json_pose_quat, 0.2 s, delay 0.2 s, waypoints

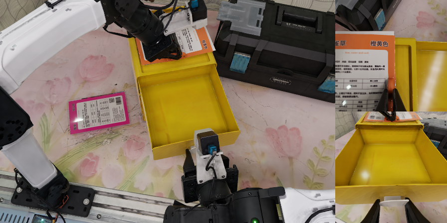R 102 -34 192, 85 32 -43, 36 -93 1, 38. L 316 46 239, 21 -52 -83, -92 -38 1, 9. Camera -107 0 744, 47 7 -88, 16 -99 1
{"right": {"position": [0.102, -0.034, 0.192], "rotation": [0.092, -0.830, -0.158, -0.527], "gripper": 0.038}, "left": {"position": [0.316, 0.046, 0.239], "rotation": [0.166, 0.796, -0.530, 0.241], "gripper": 0.009}}

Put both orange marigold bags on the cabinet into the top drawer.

{"right": {"position": [0.102, -0.034, 0.191], "rotation": [0.088, -0.831, -0.159, -0.525], "gripper": 0.027}, "left": {"position": [0.318, 0.046, 0.240], "rotation": [0.165, 0.796, -0.528, 0.248], "gripper": 0.005}}
